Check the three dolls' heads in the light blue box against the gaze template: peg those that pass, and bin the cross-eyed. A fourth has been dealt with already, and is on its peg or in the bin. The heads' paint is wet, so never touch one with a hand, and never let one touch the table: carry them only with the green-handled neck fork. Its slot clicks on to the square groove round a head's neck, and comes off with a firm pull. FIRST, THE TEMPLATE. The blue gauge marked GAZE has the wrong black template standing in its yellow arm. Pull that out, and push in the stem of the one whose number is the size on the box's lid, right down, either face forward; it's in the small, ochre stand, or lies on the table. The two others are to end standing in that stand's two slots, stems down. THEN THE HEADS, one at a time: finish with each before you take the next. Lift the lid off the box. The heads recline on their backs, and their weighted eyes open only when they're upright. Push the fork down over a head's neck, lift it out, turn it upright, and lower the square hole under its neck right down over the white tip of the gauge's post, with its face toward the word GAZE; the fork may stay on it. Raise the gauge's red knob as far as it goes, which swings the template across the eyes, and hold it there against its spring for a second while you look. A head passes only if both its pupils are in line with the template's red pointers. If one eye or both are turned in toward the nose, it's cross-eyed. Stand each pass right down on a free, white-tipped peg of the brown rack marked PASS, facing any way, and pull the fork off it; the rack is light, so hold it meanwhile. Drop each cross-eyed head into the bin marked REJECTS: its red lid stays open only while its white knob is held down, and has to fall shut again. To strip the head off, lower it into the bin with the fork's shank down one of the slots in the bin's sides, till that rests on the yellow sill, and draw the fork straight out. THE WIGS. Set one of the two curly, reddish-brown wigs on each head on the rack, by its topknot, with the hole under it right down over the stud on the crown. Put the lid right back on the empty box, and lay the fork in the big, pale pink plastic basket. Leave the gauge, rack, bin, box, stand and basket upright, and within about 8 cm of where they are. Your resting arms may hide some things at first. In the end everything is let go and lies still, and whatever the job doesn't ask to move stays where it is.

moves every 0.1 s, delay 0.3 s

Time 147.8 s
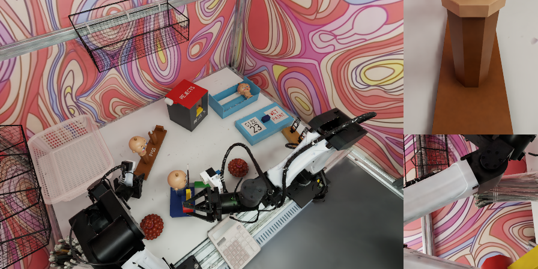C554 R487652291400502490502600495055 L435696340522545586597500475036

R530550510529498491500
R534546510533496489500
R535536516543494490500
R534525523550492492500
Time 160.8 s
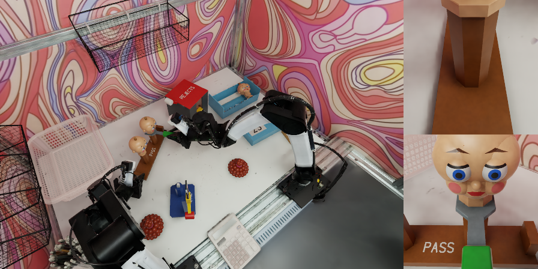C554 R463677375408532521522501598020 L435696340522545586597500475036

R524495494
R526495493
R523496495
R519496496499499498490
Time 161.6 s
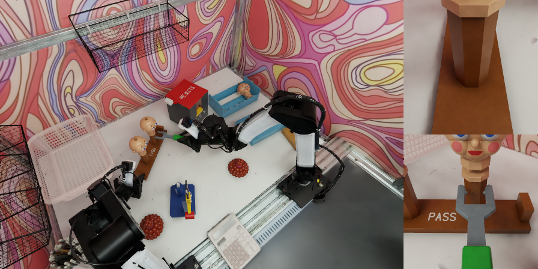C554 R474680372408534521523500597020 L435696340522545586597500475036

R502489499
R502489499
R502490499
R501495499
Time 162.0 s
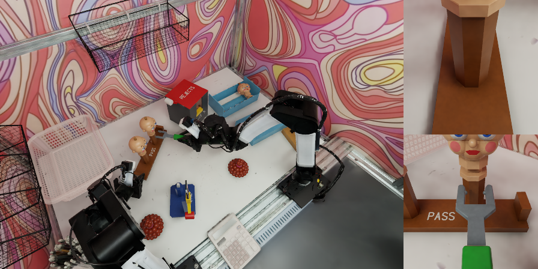C554 R474679372408534521523500597020 L435696340522545586597499476036

hold
R501504499
R500503500
hold
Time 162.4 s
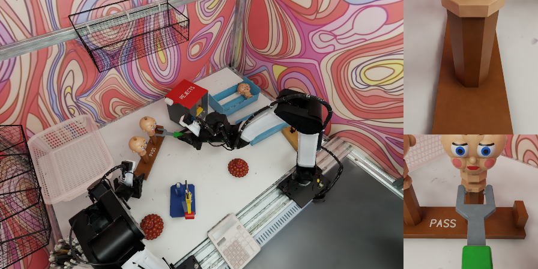C554 R475676372408532521522500598020 L435696340522545586597499476036

hold
hold
R503501499500500499490
R506501498500500498490
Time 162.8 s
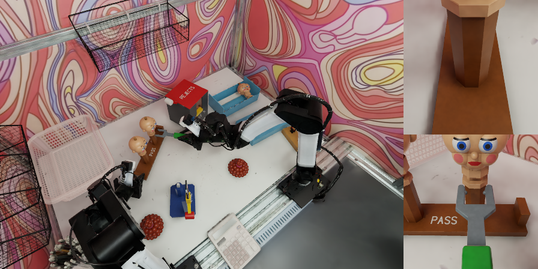C554 R475676372408533520522501598020 L435696340522545586597499476036

R512497497499500497490 L500500501
R517490496499500497490 L499499501501499501490
R521484496499500497490 L497498501501497501490
R524483495498500496490 L494497500501495501490
R531486494497500493490 L492497498501492502490
R538489492495500489490 L491496495501490502490
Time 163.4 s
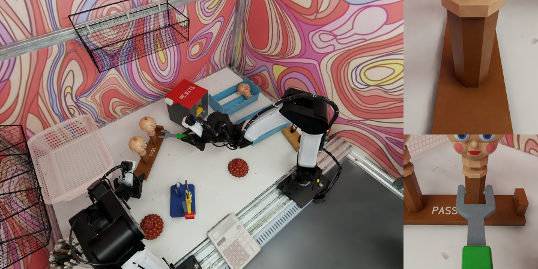C554 R479676371409536520522501598020 L435696340522545586597499476036

R548487493493500487490 L492496493501489502490
R555484494492500485490 L491495491501488501490
R560482497490500484490 L491495491501488501490
R563484498489500483490 L491495491501487501490
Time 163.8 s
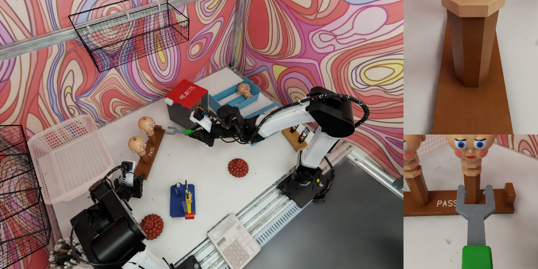C554 R490666370411541520523502597020 L435696339517545588598500481036

R563485502487500482490 L490495491501487501490
R561481505486501482490 L490495491502487501490
R562481511485503481490 L491496491501488501490
R565485514484504479490 L493497490501489501490
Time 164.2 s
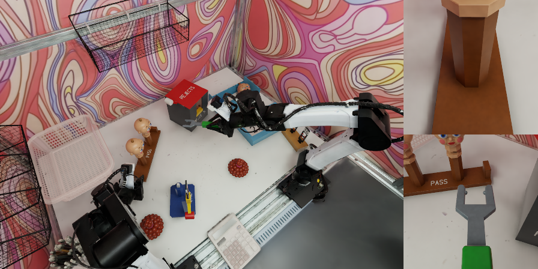C554 R507656373415549520526506596020 L435696337511545589599500488036

R567492523482507476490 L496499491501492500490
R568497528481509474490 L499500492500494499490
R565506536479512472490 L499500494500496499490
R564513539478514470490 L499500495499497499490
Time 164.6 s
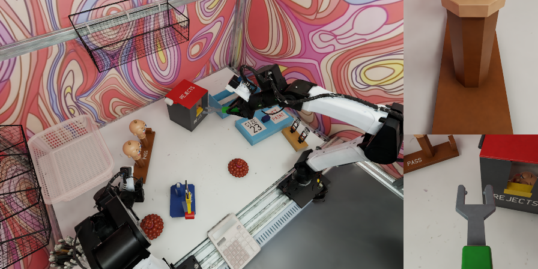C554 R526645383425562523537510592020 L434696334503545589600501497036

R561520542477516469490 L499500495
R560524545477518468490 L499500495
R556530548478519469490 L500500495
R552534549478519470490 L500500496
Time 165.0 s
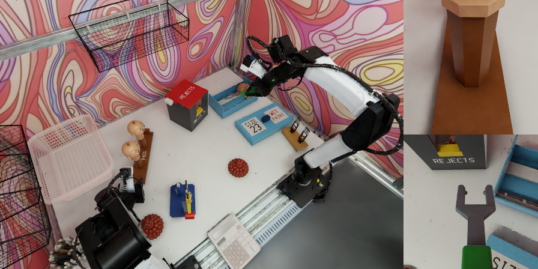C554 R548643404450584523559513580020 L433696334501545589600501499036

R543540549481517473490 L500500496
R536543550483516476490 L499501497
R524544541487513482490 L499501498
R515543534489510487490
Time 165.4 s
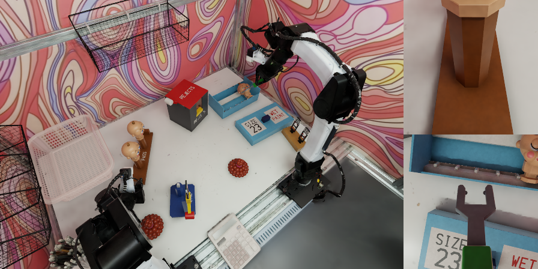C554 R560650423475595517574508566020 L434696333500545589600500500036

R508533517491506492490
R503523509493503495490
R503513500494502497490
R503507497495502497490
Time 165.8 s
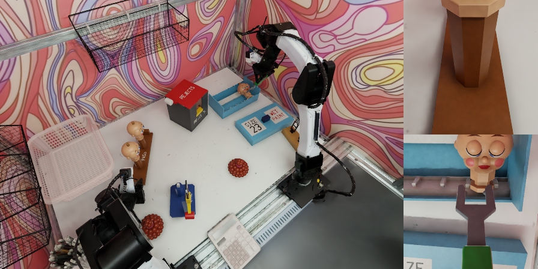C554 R565664440492599509582502557020 L434696333500545589600500500036

R503507495495502497490
R504508494495502497490
R504510494495502497490
R504510494495502497490
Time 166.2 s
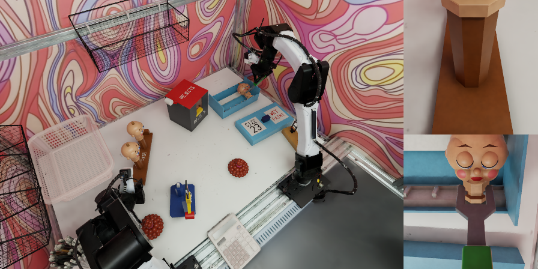C554 R565665442492599508582502557020 L434696333500545589600500500036

R503509494495502497490
R503509495495501498490
R501506497497501499490
hold
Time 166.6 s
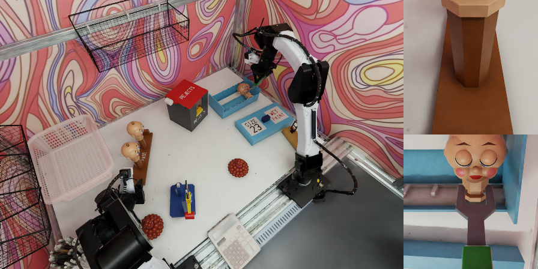C554 R566665441493600507583501556020 L434696333500545589600500500036

R500497500
R500497500
R500497500
R500497500
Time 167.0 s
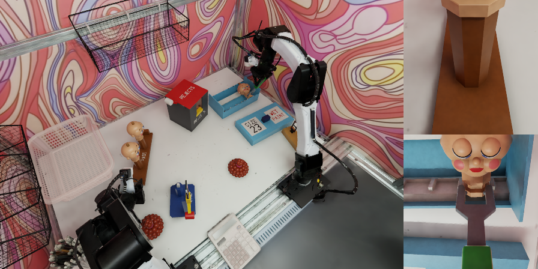C554 R566668440495600503584502555020 L434696333500545589600500500036

R500497500
R500497500
R500497500
R500497500
R500497500
R500497500
R500497501
R499496501
R499495501
R499496501
R499497501
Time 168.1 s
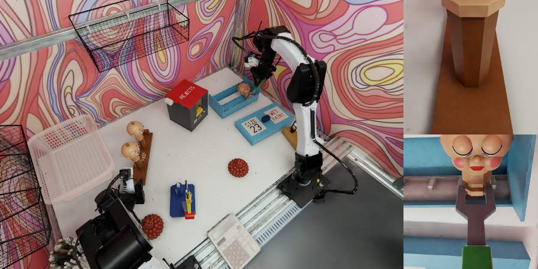C554 R566669440495600502584502555020 L434696333500545589600500500036

hold
hold
hold
hold
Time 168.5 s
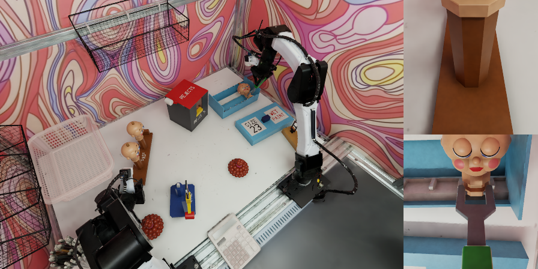C554 R566667440495600504584502555020 L434696333500545589600500500036

R500503501
R500504501499500499490
R500507501
R500510501497500499490
R500511501497500499490
R500512501497500499490
R501512501497500499490
R501511501497500499490
R500512501497500499490
R500511501497500499490
R500512501497500499490
R500511501497500499490
R501510501497500499490
R500506500
hold
R501498499
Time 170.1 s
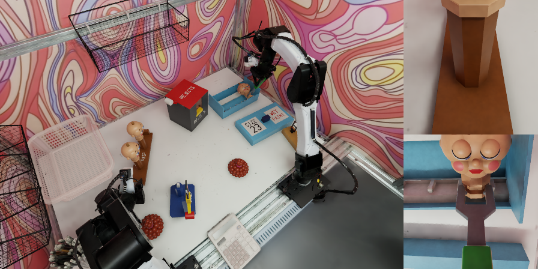C554 R566669441495600503584502555020 L434696333500545589600500500036

R501497499
R501498499
hold
R501501499
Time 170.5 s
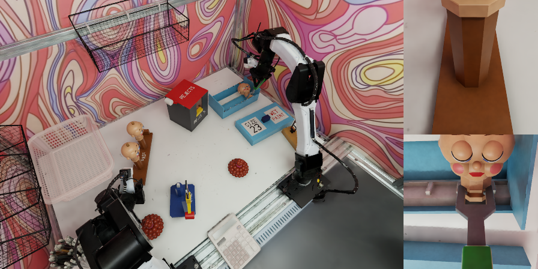C554 R566670441496600502584502555020 L434696333500545589600500500036

hold
hold
hold
hold
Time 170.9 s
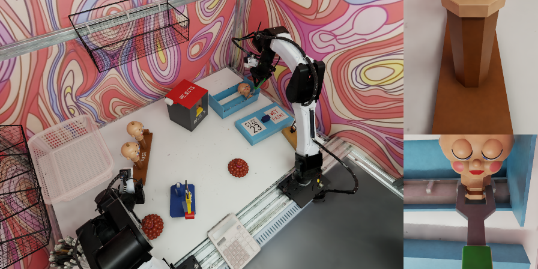C554 R566670441496600502584503554020 L434696333500545589600500500036

R500503501
R499505502
R498509503
R498513505
R497516505499500500490
R497518505498500500490
R497519505
R497518504498500499490
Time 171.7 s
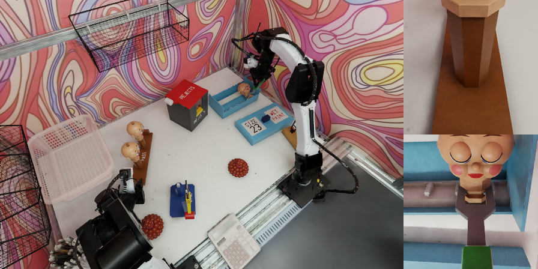C554 R566671441496600502584503554020 L434696333500545589600500500036

R498512501
R499508499
R499502497
R500498495
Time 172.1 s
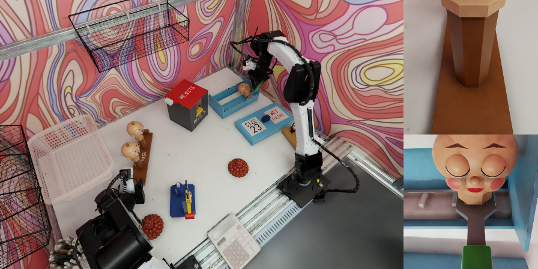C554 R565676443496600500584503554020 L434696333500545589600500500036

R501492493
R502486491
R502483493
R502482493501500500490
R502487494
R502491494
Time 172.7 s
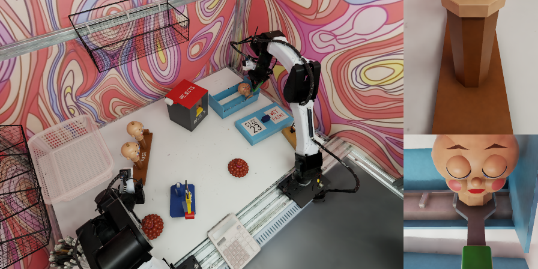C554 R565674443496600501584503554020 L434696333500545589600500500036

R501491495
R501491495
R501491495
R501491495
R501492495
R501492495
R501492496
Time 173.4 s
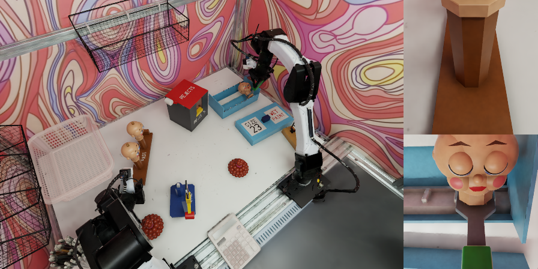C554 R566673443496600501584503554020 L434696333500545589600500500036

R500494498
R500497499
hold
hold
